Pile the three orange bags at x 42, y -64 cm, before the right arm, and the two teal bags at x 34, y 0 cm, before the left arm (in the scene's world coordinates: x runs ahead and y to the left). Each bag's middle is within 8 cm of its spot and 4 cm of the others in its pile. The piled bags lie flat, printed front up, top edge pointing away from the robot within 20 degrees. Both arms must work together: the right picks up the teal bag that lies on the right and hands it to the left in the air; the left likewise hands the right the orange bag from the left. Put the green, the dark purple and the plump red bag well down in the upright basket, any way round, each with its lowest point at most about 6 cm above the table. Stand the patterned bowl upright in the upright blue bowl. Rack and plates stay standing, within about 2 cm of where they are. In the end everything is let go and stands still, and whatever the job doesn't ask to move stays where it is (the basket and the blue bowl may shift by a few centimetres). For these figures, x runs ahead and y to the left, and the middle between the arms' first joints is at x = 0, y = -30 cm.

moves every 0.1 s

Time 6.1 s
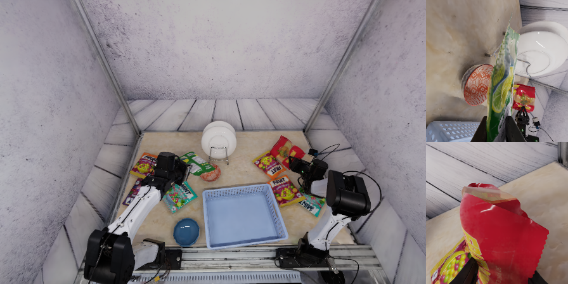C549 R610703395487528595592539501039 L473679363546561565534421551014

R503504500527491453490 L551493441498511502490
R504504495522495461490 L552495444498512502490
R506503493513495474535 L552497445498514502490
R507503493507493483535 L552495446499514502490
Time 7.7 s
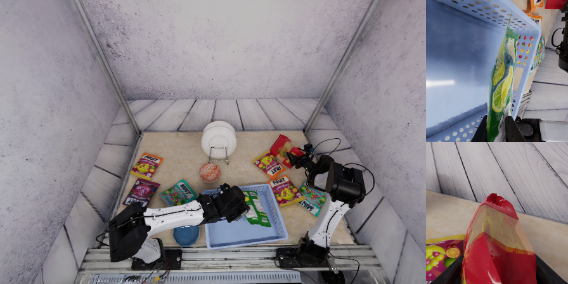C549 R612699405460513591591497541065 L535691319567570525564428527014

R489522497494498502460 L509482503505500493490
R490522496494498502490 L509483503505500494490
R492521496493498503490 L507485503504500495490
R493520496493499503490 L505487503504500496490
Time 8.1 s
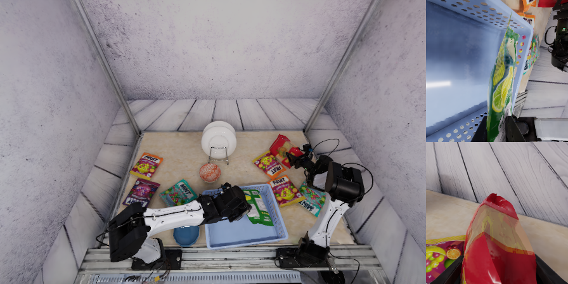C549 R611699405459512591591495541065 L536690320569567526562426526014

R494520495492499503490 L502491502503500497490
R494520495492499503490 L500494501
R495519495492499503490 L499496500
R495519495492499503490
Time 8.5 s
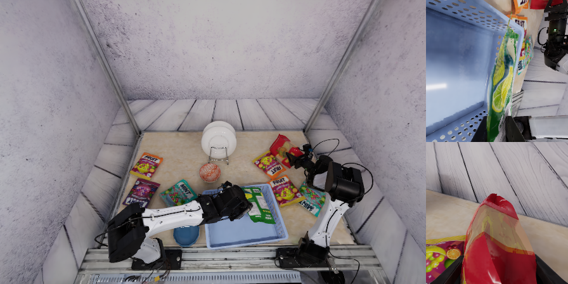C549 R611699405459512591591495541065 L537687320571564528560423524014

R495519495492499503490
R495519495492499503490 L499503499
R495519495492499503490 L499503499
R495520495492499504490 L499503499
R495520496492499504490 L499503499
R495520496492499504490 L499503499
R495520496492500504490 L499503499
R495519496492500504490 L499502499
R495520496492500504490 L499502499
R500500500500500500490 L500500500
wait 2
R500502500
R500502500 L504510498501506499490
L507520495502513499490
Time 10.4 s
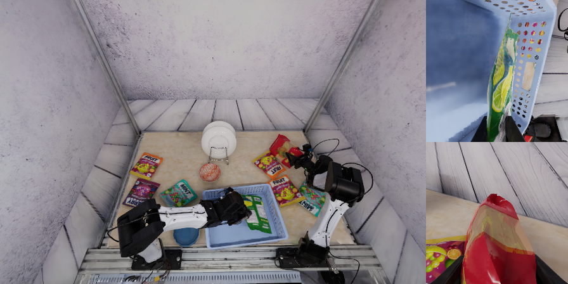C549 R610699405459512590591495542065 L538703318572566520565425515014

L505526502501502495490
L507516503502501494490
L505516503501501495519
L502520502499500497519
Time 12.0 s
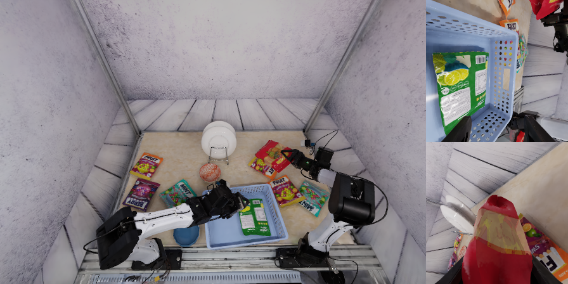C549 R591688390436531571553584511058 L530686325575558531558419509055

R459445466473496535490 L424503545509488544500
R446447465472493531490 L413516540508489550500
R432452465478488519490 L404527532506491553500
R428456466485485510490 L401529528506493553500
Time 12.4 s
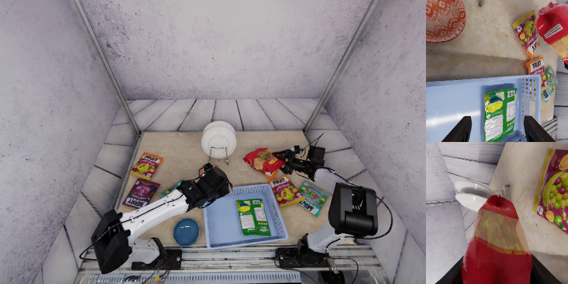C549 R571684378422536552528593478058 L509682341545575548583445510055

R430458467494482500490 L400535523503495553500
R434458469502481494490 L400538519501496554500
R440459466508480489490 L400536514497499554500
R444461462511479488490 L400535509494500555500
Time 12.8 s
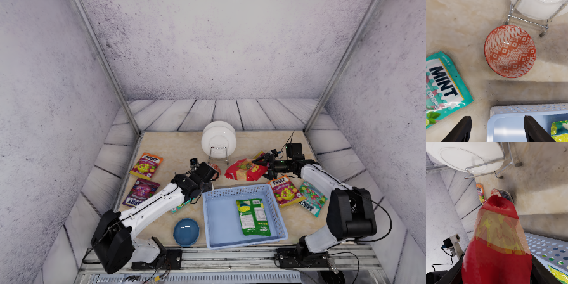C549 R546682364415547524539587471058 L483689350505584555598485513055

R451463455513478487490 L397532501488501556500
R455464450514477488490 L395529493484502557500
R463464444515475488490 L395522485478503558500
R468464440516474489490 L395516479474504559500
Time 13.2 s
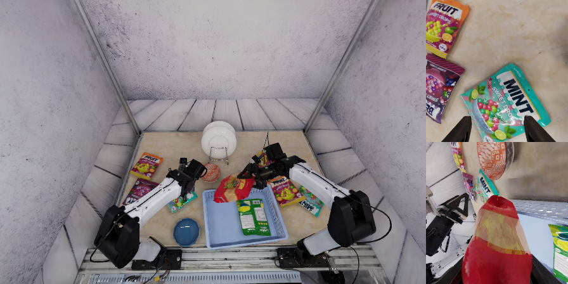C549 R529681343420561496560578483058 L455694352465581547593533513055

R477464438516473490490 L400507473468506557500
R483465436516473491490 L404501468464506555500
R492466450515477495490 L423497469466506546500
R498468464515482498490 L440496471469505538500
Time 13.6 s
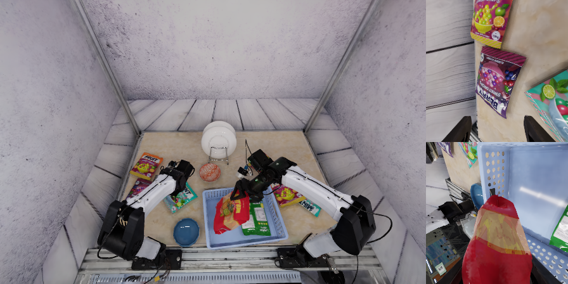C549 R522678322434571475572569504058 L432694349435569533573568501055

R502471487514491503490 L463498477476504527500
R501472502514497506490 L477501481482502518500
R499471510514500509490 L485503484486501512500
R496470513514501511490 L487504484489500509500
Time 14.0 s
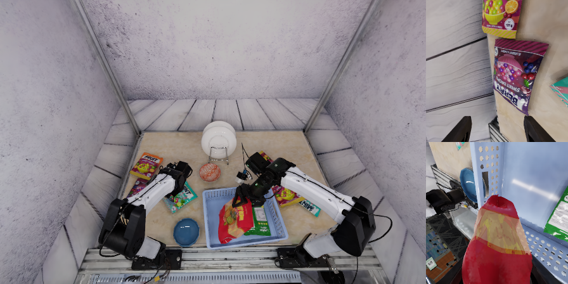C549 R524679316442575470577563511057 L426692347426561528560579489055

R495469513514501512490 L488505485490499508500
R494469514514501512490 L489506485490499507500
R494471513513501512490 L491505487491499506500
R494479512510501509490 L494503491494499504500
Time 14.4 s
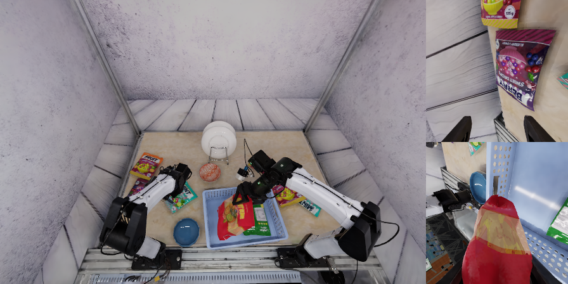C549 R523673317437574476572567517057 L424693344422558524556581484055

R495490509505501505490 L497501495497499502500
R497498506502501503490 L498500498
R498501504
R499501501
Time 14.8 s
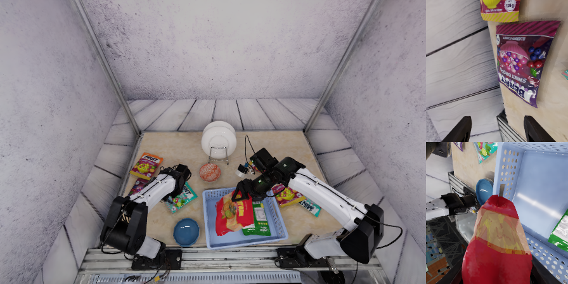C549 R522671319434572480570569520057 L423693343421558522555582482055

R500502499
R500503498
R500503497
R500503497
R500503498
R501503498
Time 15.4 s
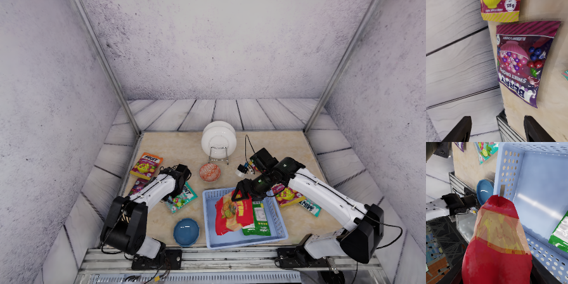C549 R522671319434572480569569520057 L423693343421558522555582482055

R501502498
R500502499
R500501499
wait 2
R500510503503498505490 L499514501
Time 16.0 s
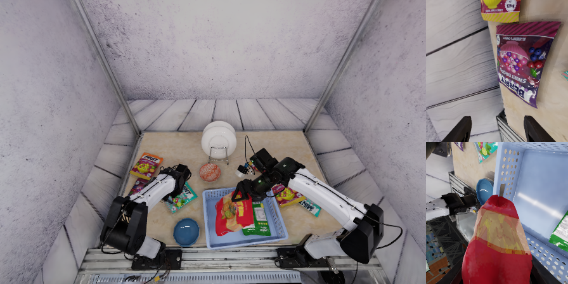C549 R522671319433572479569570519057 L423694343421558522555582483055

R500519506508497510490 L496527501
R493536506510496500490 L493541499
R484541505513496490490 L491547500
R478540506515496484490 L493543504
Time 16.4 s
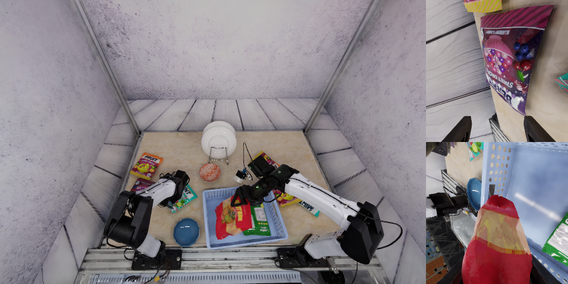C549 R520682318436574479570568524057 L420706340420558519555582482055

R480547506514498479490 L495538508503502499500
R491543509511502483490 L493526512503502499500
R498535512510503489490 L489518513503502499500
R508525515507505493522 L484509514503502499500
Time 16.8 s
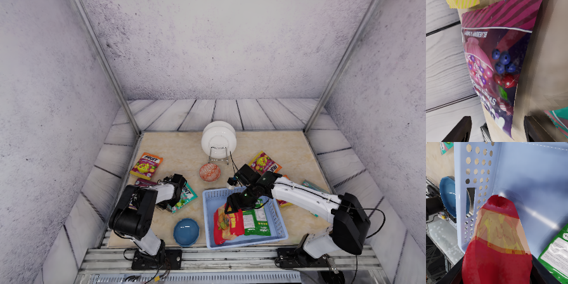C549 R517694317447583481577556530057 L417715341421558519555582483055

R513518517505505495522 L482504513502503499500
R518516518503506496520 L482502513501504500500
R524518517502506496500 L482500512500504500500
R526519513501505496500 L491497510500505499485
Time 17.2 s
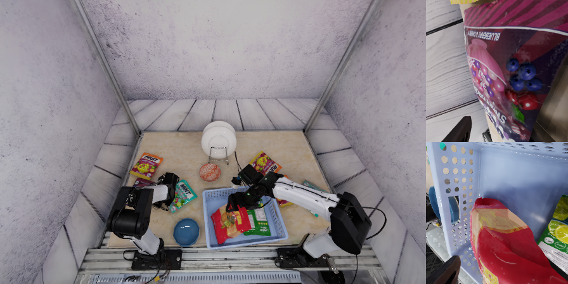C549 R522699321448584485581554524079 L409716343420557518555582484052

R526517510501504497500 L499496507500505499485
R525514509501503498505 L505493506500505498460
R525512508501503498505 L507491505501503498460
R525509507502502498505 L507490503502502499474
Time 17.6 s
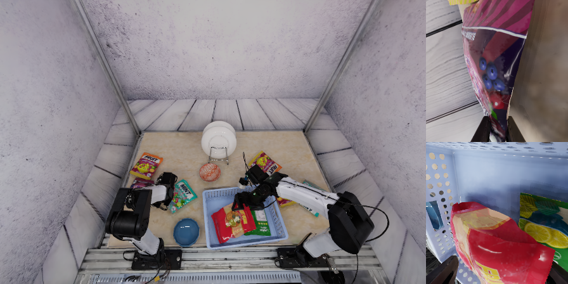C549 R530704323448584485583554516084 L409716343421558519555581482014

R525507506502502498500 L507490503502502499486
R525503505503500499500 L506488506503502499487
R525501505503499498500 L504487507504501499487
R526500503502498497500 L503473509505501499490
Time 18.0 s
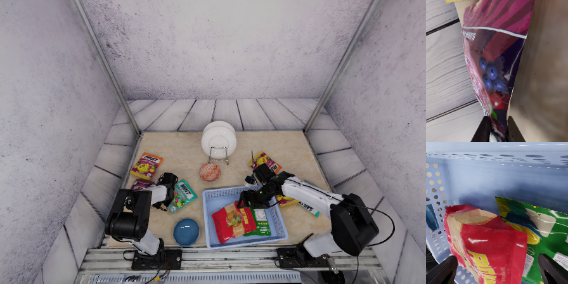C549 R536705326446583488582555514086 L409715342421559518555581479014

R527501500501497497500 L503458511505501499490
R523487498501497496500 L519442518505511499490
R517474497501496496500 L535434523503520498490
R519458504501497489500 L556440522499533499490
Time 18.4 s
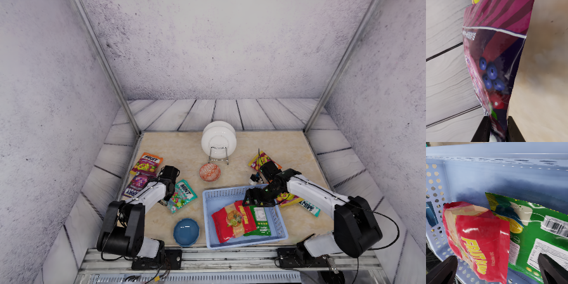C549 R541700327446583487582555514086 L416700348425559530554581478014

R523448515503498482500 L568447520496540499490
R536464529504499466500 L575455513494545500490
R549489537502500451500 L578458508494548500490
R559515543502501440500 L580462502495551500490
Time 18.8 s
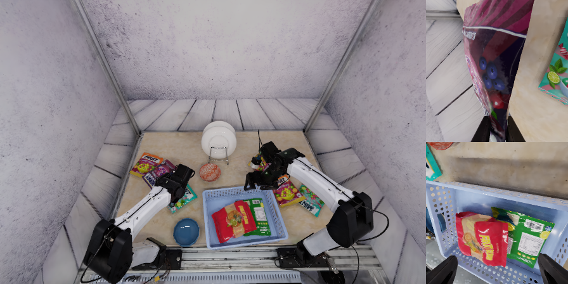C549 R543685339459591495590541517086 L436689351442561554542579455014

R565524546504500434500 L583466497495554498490
R565517548508497433500 L584473492494556498490
R563506554512494434500 L585478489494557497490
R557497556515492436500 L586480483496559496490
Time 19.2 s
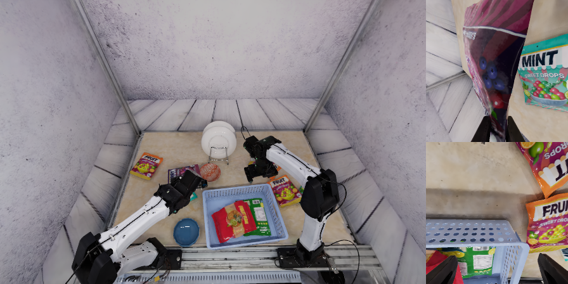C549 R556694358518598501597482519086 L462684346482569570507572431014

R552491556516491437500 L587480479498560494490
R542491550515489442484 L587475473502561492490
R535493546515488447484 L587472468504562491490
R528493538513489454481 L588471464506563491490
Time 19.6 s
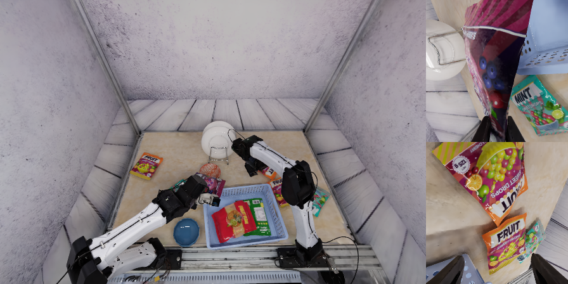C549 R564697373558580515577440522069 L484682337522574564470567432014

R521491534512489459489 L588471461508563491490
R514487525510491470494 L594476467508563490490
R511484515507493477500 L601480473507563489490
R509482509505495483500 L603489484506559487490
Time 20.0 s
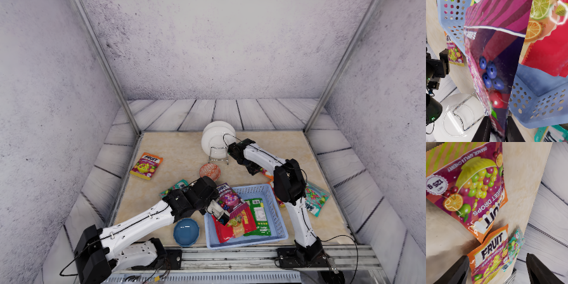C549 R567698378571566523563425521060 L506686328550577539437564455013

R507483507504496486500 L604491490506556484490
R506486505503496487500 L588488493506547481490
R506488503502496488500 L572489489505540481490
R506491503501496489500 L546486485503529485490
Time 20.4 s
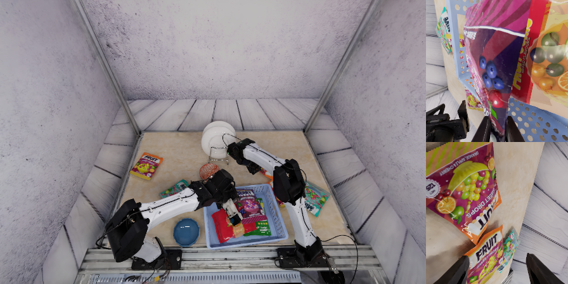C549 R567696379574563526559422521060 L527692328565574516429567479013

R505492503501497491500 L531478488504520486490
R505493503501498493500 L524468493505514486490
R503494503502499495500 L522466496505511486490
R502496502 L520468496505509487490
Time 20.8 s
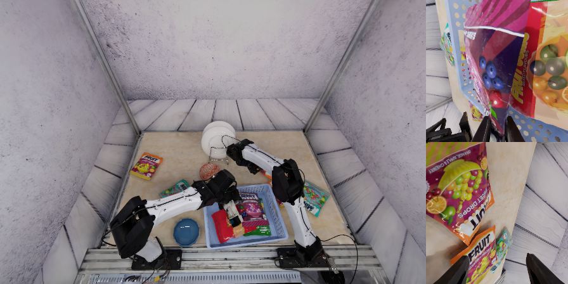C549 R568695380577558527553418522060 L529693327567573511429568484013

R500498501 L518471496504508488490
L515475497504507490490
L511481497503505492490
L506488497501503495490
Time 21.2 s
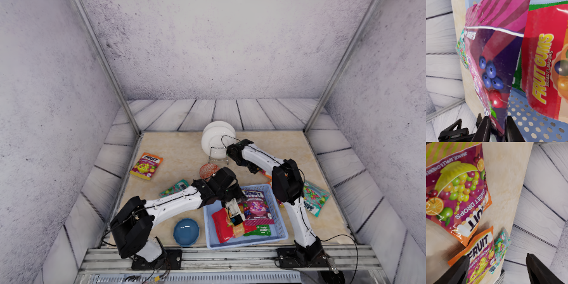C549 R568694380578556528552417521060 L533688327574567509434574490013

L502493497
L500496498
L499498499
hold
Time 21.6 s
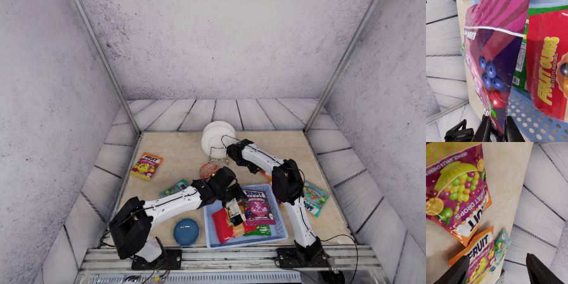C549 R568694380578556528552417520060 L534686326576565508436576492013

hold
L499502500
L499502500
L499502500
L499502501
L499502501
L499502501
L499502501
L508501499501496506490
L517501497501492511490
L524512498500492521490
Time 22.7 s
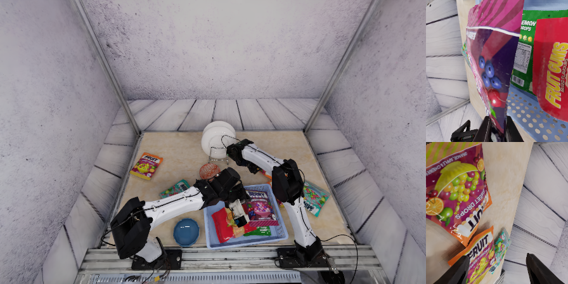C549 R568694380578556528552417520060 L536683325574566510434575493011

L524530502497491530489
L511547507495492532489
L497555506495493531489
L485550502496495523490
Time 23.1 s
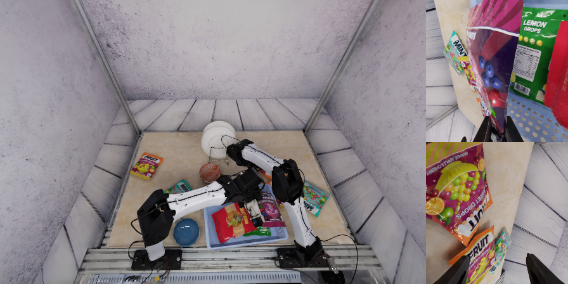C549 R568694380578556528552417521060 L548687325560579512421561490011

L483545501496496518490
L476544500495495516521
L473541498494494515521
R495512502501495499500 L471538496493493515531
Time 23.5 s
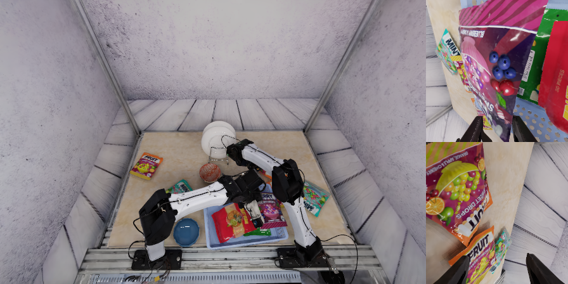C549 R568695380578556528553417520060 L546690325555582512419557487034

R490524503502490497500 L473529495494494512515
R487537502502485494500 L473518496495495509513
R485539505506482493500 L469512495496496508506
R490531511508485495500 L465507495497497508508
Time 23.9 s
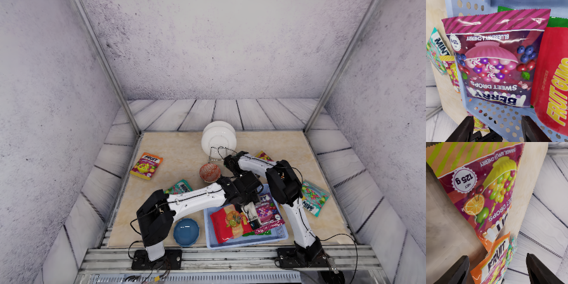C549 R565710376577554535545416531060 L542691323553584512418554482051

R495523515509490498500 L465505496498498507506
R503511521510495500500 L470496496498498507500
R510507521508497499500 L475489497497499508500
R517505520505499500500 L466485508492492509500
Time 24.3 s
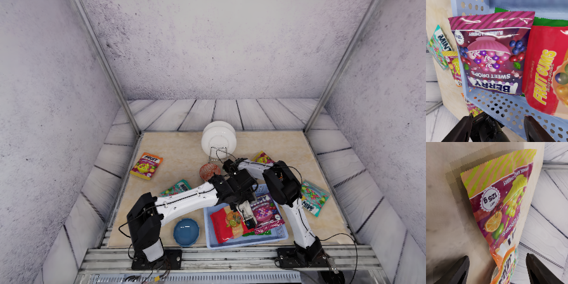C549 R564715379575549544540413529060 L537686323552584512418554481055

R521506518 L455480520487485510500
R526506517501501503500 L437500531478474510500
R526506515499501504500 L427521533471468511500
R517503509498500504479 L421539527465463510500
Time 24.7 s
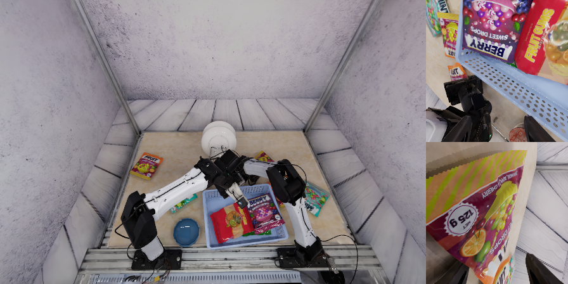C549 R570715385576546546539411525055 L522679338547587514427548452055

R509501505498500504479 L422545520462461509500
R504496501498500503460 L424545510460460506500
R501488502501500501461 L427541505460459503500
R501484502501500501474 L430538498459459500500
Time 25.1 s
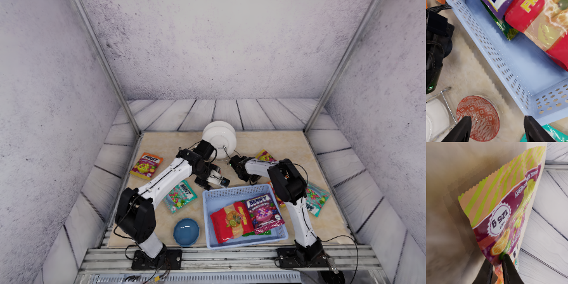C549 R571717384574550544541413529009 L498686349542590508458527414055

R502481502502501501492 L432536493459459498500
R503480503502501501492 L437532487459459495500
R503478505503501501493 L441530483458458493500
R502475516504501501493 L446526479458458491500
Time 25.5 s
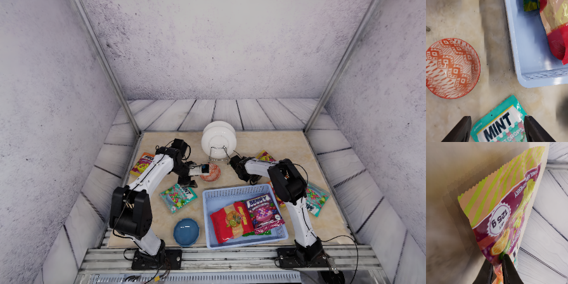C549 R572717384575551543541414531008 L477691353547588503503501400056

R502471527505501501493 L450523476458458489500
R506454530504498502493 L454520473459458487500
R512444526502496501493 L457517471459458484500
R524452524499490500493 L461514470460458482500
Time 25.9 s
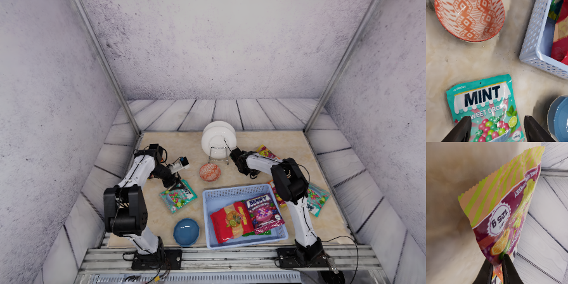C549 R571711390572553544542415533008 L459694352557582503545472415056

R528453530501484502493 L464511470461458479500
R533453537504477502493 L468507470462458477500
R536455543506472501493 L471504470463458475500
R539451555508464501493 L474502470464458472500
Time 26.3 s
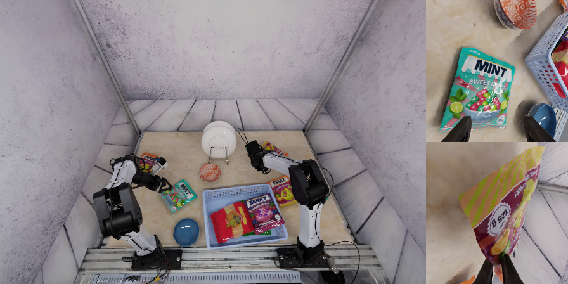C549 R584705395562559553537420546007 L443695349567573513569444453056

R541444565510457502493 L477500471466458470500
R544448571512452502495 L479498472468459468500
R544453573514450501500 L481496474470460467500
R544472566514449500500 L488495478474467469500
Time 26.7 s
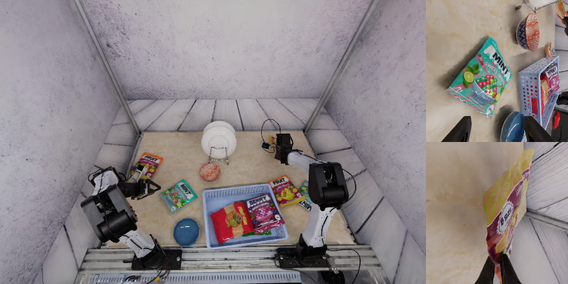C549 R604701410535564569525423559005 L430694344573561531565424498056

R542488559513448499496 L495496481478474472500
R544498547512448500496 L505497485483485478500
R547501533512448500496 L512499487487493482500
R537488519514454500496 L514500488490497485500
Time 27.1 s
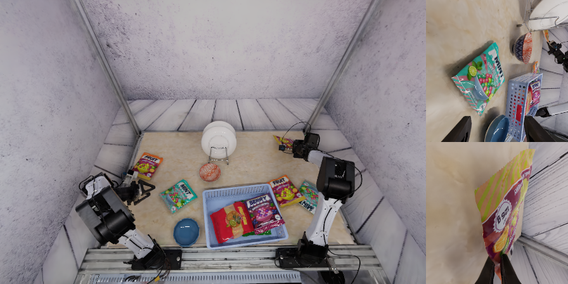C549 R624708421502563578504422563005 L427693342574556538555417514056

R526486507513461500496 L513502488491498487500
R505484502511472499496 L513502488491499488500
R490482504509480499496 L513503488491499488500
R485482506508486500496 L511502490492500490500
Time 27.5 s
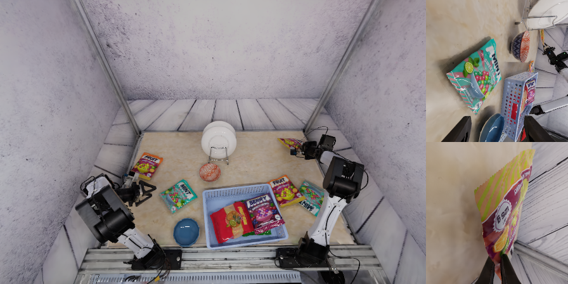C549 R631709420486560579492420560005 L429693341577552537549415518056

R489481508508490500496 L508500492494500493500
R493481508508492500496 L505498495497500496500
R494481509508493499496 L503498497
R496482508507495499496 L501499498
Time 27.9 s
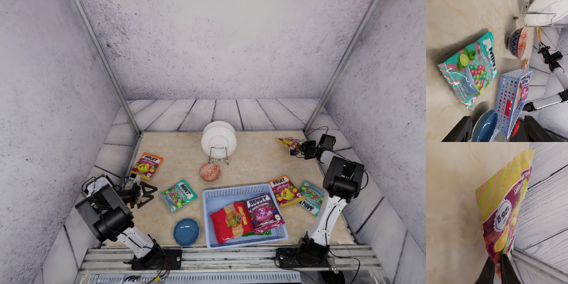C549 R629708421480558579489419557005 L430693340580550535544413522056

R499485507506497499496
R500490505505499499496
R501493503503500499496
R502495502
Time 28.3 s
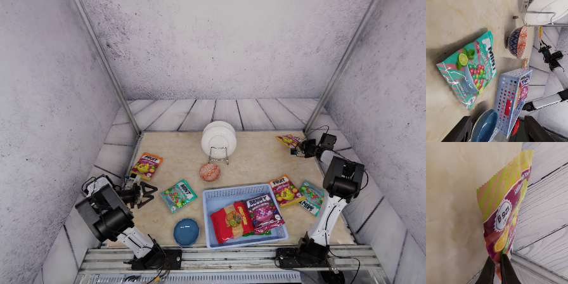C549 R628705422478555581488417554005 L431693339580549535544413522056

R502497501
R502497500
R502498500
R501498500
R501498500
R501498500
R501498500
R501498500
R501498500
R501498500
R501498500
hold
R504508502506498499496 L502512501
R506517503512496499496 L504523501
